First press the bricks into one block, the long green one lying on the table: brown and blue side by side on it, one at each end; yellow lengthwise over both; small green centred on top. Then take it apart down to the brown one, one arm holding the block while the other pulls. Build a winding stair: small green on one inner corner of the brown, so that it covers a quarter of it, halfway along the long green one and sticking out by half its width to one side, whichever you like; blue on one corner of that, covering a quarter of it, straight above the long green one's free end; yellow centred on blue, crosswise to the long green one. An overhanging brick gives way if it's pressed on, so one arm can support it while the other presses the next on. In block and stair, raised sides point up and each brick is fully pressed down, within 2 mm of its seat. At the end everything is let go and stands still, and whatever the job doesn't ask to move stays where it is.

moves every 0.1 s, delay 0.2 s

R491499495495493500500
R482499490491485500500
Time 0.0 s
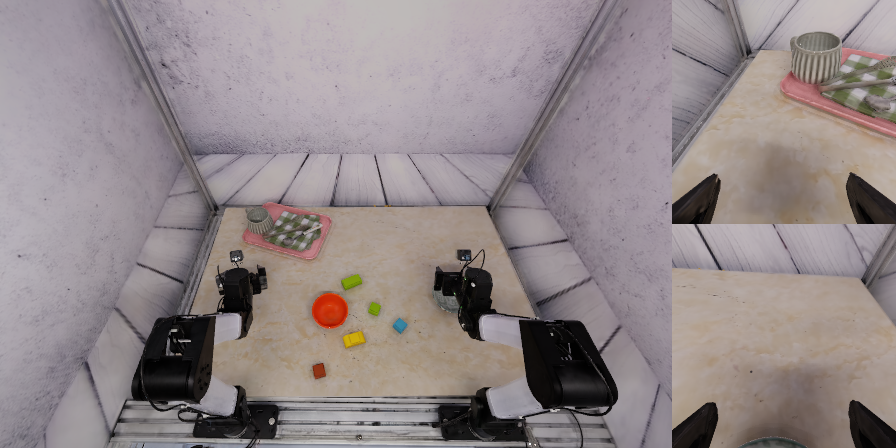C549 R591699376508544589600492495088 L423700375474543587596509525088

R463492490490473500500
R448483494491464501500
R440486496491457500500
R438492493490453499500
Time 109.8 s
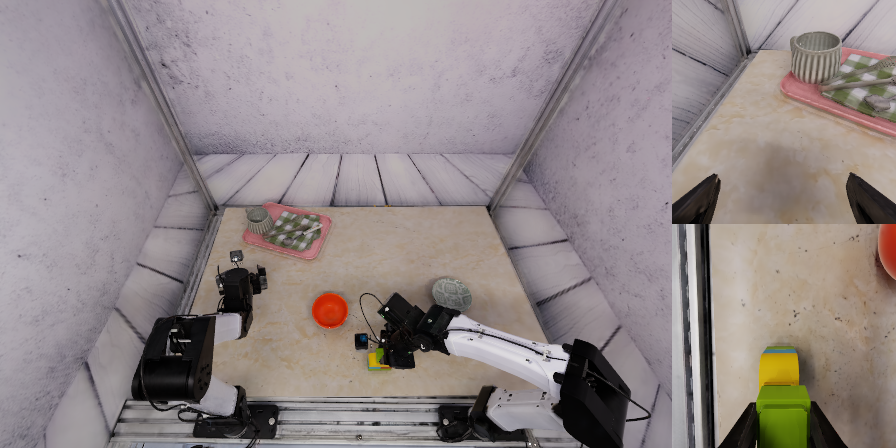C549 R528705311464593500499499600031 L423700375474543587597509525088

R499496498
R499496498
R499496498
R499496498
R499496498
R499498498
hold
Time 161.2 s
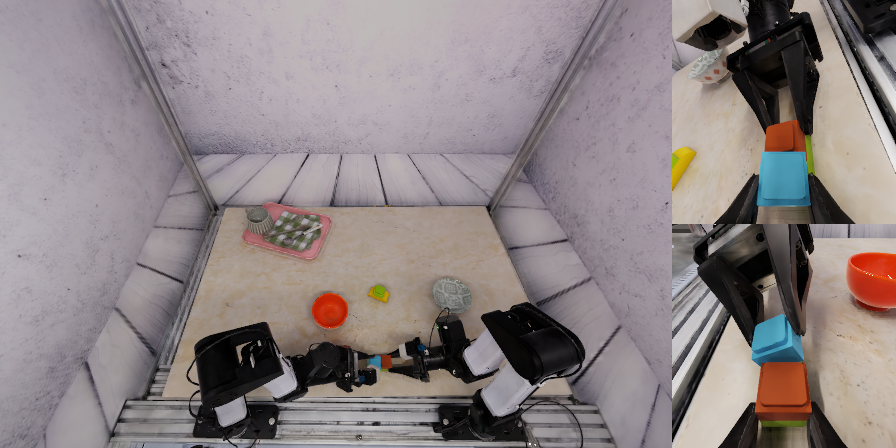C549 R534717310406535499499500600030 L523712309587543524501547412031

L499495499
L499495499
L500495499
L499497499
hold
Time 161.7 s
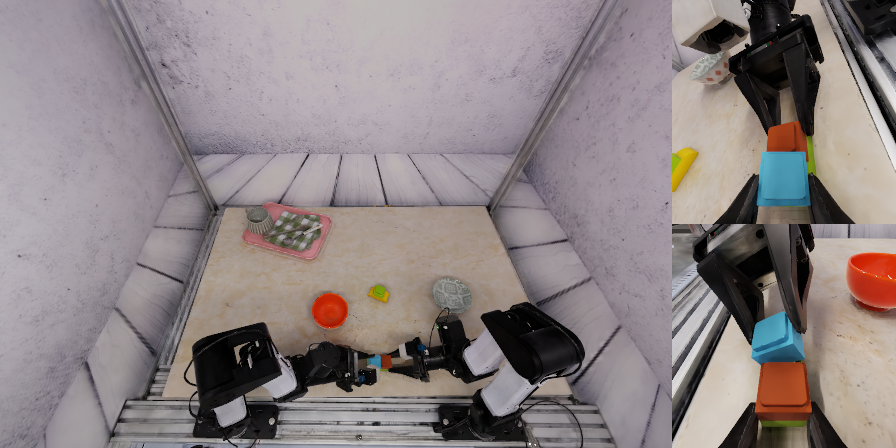C549 R534717310406535499499500600031 L523711309587542525502548412031

hold
hold
hold
L494501493493502503490
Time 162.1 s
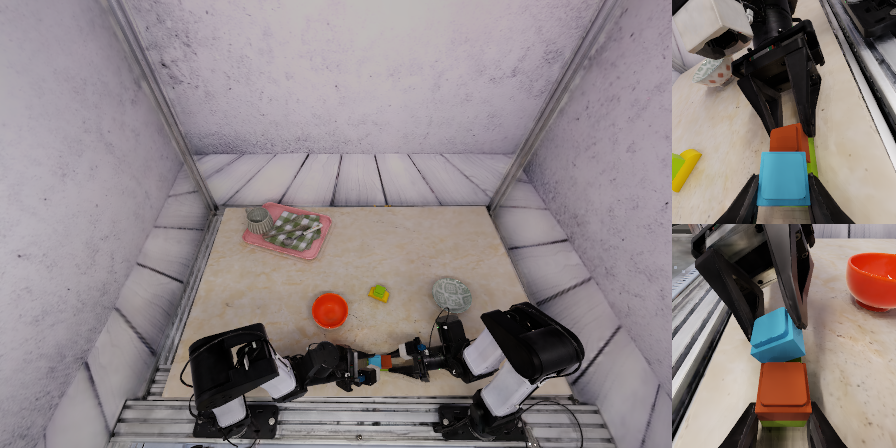C549 R534717310406535499499500600031 L523711309587542525501548412031

L488500488487504507490
L478490488477506503490
L468487490469506500490
L465502498467504498490
L468518498467504497490
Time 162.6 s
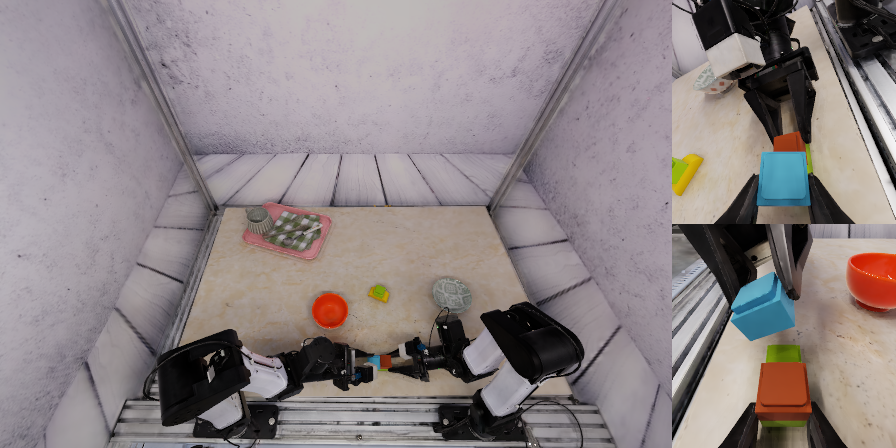C549 R534717310406535498499501600031 L519702310590540518501539408031

L479537497470504499490
L489540497475503499490
L497533496483502498490
L500525498491501498490
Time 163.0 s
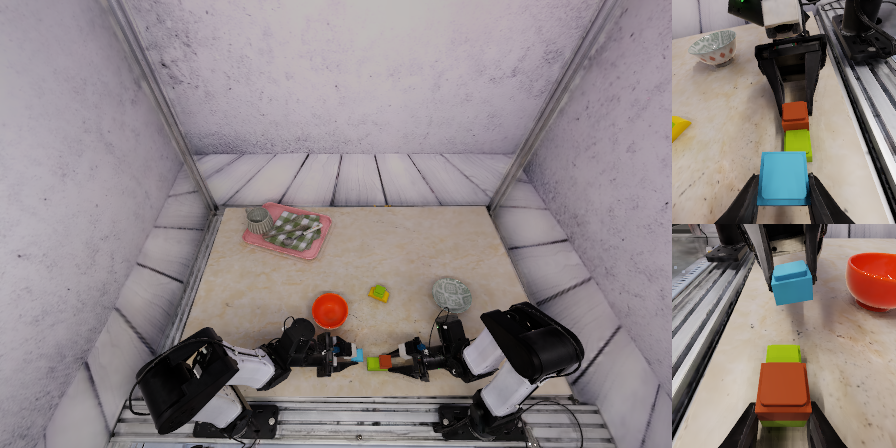C549 R534717310406535498499501600031 L510711312589544507503511401031

L499518497494501499490
L498517497495500501490
L498511498496500501490
L497508498496500501490
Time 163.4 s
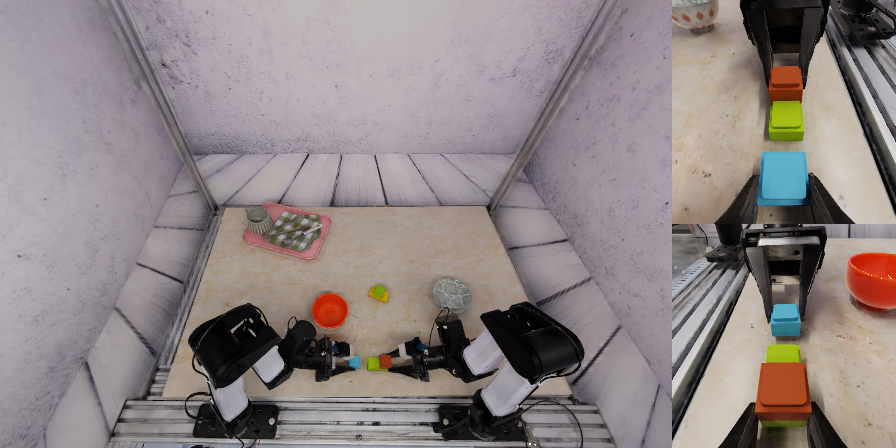C549 R534717310406535498499501600031 L510719311589545503502503400031

L498506498496500501490
L497506498496500501490
L497507498496500501490
L497507497496500501490
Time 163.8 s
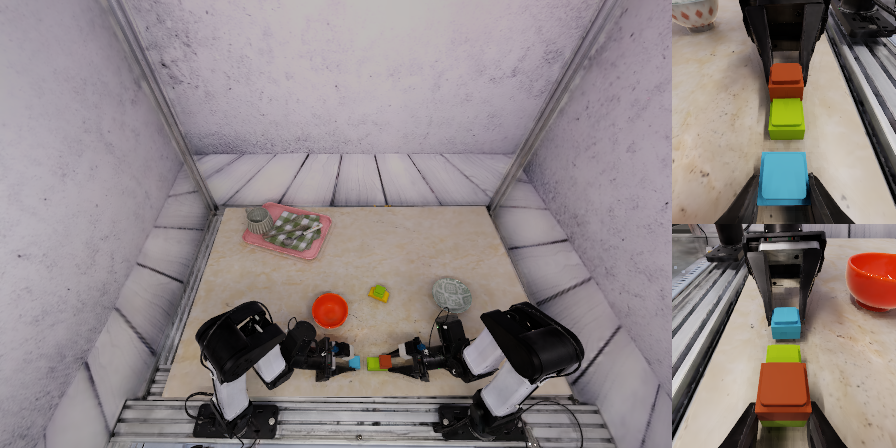C549 R534717310406535498499501600031 L510719311589545503502503400031

L497507497496500501490
L498504498
L499502499
L499502499
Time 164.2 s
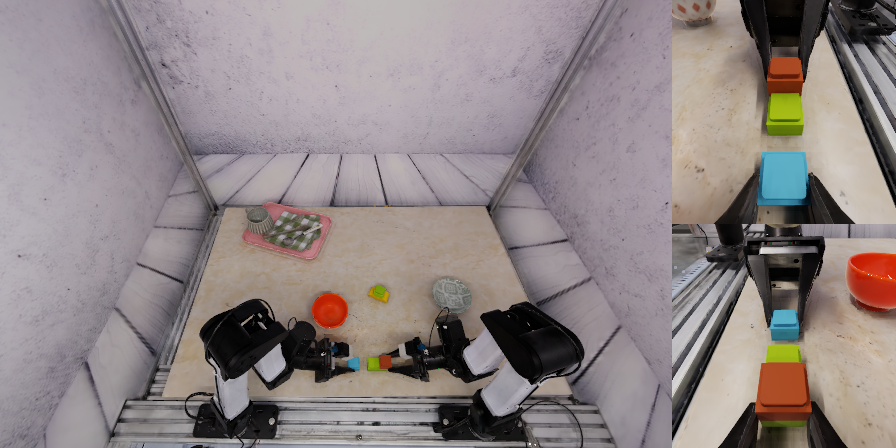C549 R534717310406535498499501600031 L509720311589545502502501400031

L499502499
L499502499
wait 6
R500500500501500499530 L499501499500500501527
R500500500501500499530 L500501499500500501527
R500500499500500500526 L500502499500500501523
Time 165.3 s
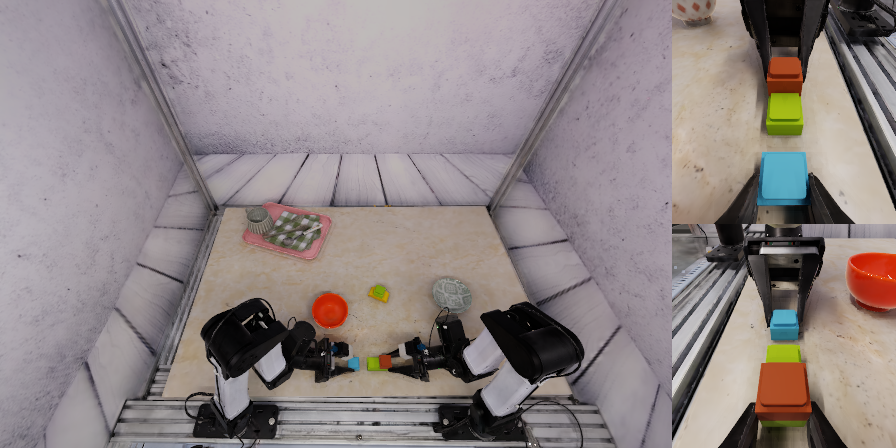C549 R534717310406535499499500600033 L509720311589545502502500400033

R497493496501497504500 L501499501
R496490495502496506500 L502498502
R496490495502496506500 L502498502
R496490496502496506500 L502498502
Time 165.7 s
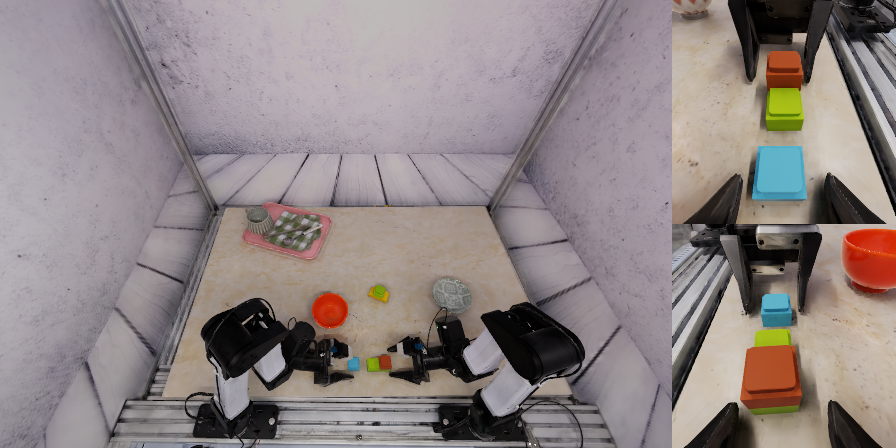C549 R535720311409541502503502600059 L508721310589546501502499400056

R497492496501497505500 L502498503
R498494497501498504500 L502498503
R499496498 L502498503
L501498503
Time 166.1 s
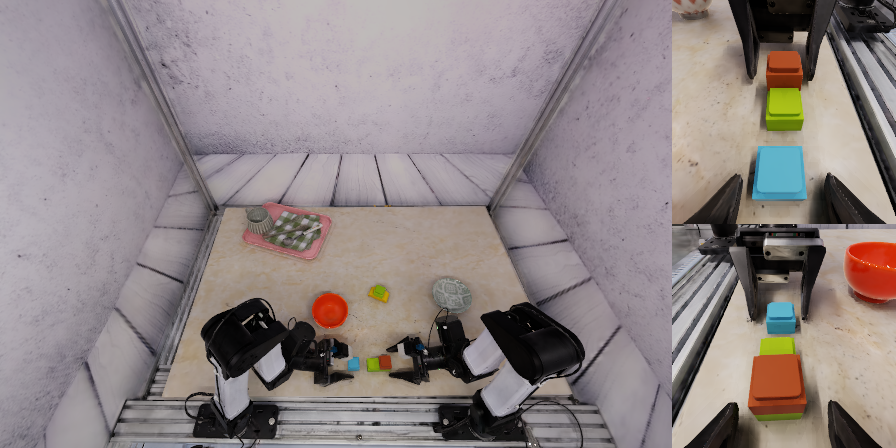C549 R535718310407537500500500600059 L508721310589546501502499400056

L501498503
L501498502
hold
hold
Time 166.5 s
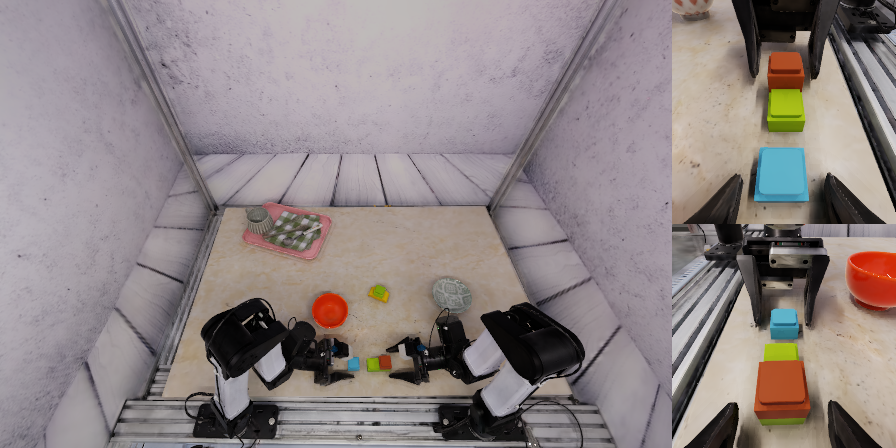C549 R534718310407536499499500600059 L509721310589546501502499400056

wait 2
R507502491495499498500 L496500495497500503500
R513503482490497496500 L492500490494500506500
R521493480489498497500 L488494484491500508500
R525484481490499498500 L483491479489500510500
